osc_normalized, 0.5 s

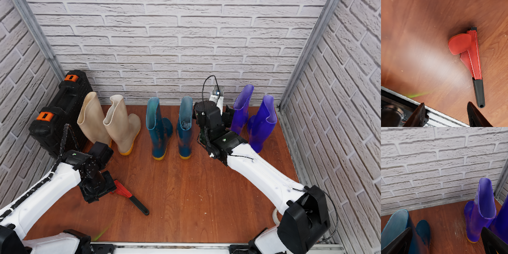R 426 -148 336, 95 -17 -26, -19 -98 -6, 87. L 184 252 114, 3 2 -100, 56 -83 -1, 51. Camera -114 -58 892, 62 -1 -78, 0 -100 1

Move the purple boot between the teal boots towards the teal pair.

[0.190, -0.395, 0.014, 0.107, 0.377, -0.136, -0.88, 0.000, 0.000, 0.000, 0.000, 0.000, 0.000, -0.10]
